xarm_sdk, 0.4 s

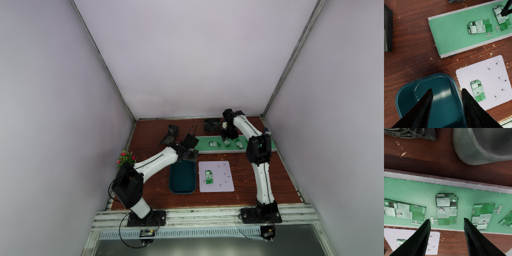R 462 -205 71, 2 0 -100, 14 -99 0, 55. L 315 58 130, 41 -19 -89, -31 -95 7, 50. Camera -106 35 898, 64 1 -77, -2 -100 -3
right.set_servo_cartesian([461.9, -204.8, 71.0, 179.8, -1.0, 8.3])
right.set_gripper_position(543)
left.set_servo_cartesian([315.0, 57.8, 130.0, 175.7, -26.7, -15.9])
left.set_gripper_position(489)

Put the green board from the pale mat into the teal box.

right.set_servo_cartesian([461.8, -204.9, 70.9, 179.8, -1.0, 8.3])
right.set_gripper_position(555)
left.set_servo_cartesian([290.5, 25.4, 131.3, 177.4, -22.5, -9.6])
left.set_gripper_position(496)
